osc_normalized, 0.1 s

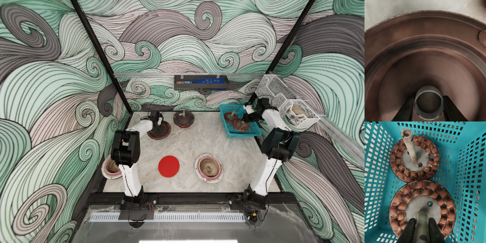R 522 -433 142, 49 7 -87, 14 -99 0, 15. L 467 245 62, 40 -5 -92, -14 -99 0, 40. Camera -55 60 795, 65 0 -76, 0 -100 0

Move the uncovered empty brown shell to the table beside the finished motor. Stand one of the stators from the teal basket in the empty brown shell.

[0.000, 0.000, 0.000, 0.000, 0.000, 0.000, 0.99, -0.033, -0.062, 0.002, -0.002, -0.001, -0.041, 1.00]
